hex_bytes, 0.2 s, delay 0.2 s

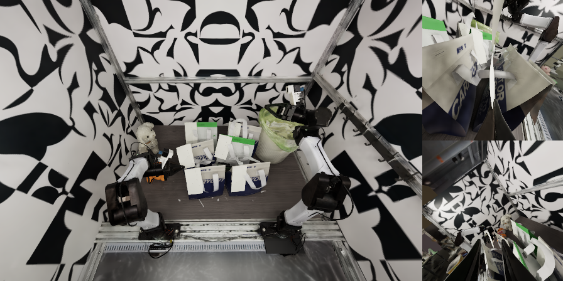R 250 404 512, -95 -11 28, 16 59 79, 34. L -140 682 372, 97 15 21, 25 -34 -91, 0. Camera 893, 1 78 63, 100 -1 0

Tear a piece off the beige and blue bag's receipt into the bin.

8008008008018037F8A6B94F8A77E68AF8497C9FFF
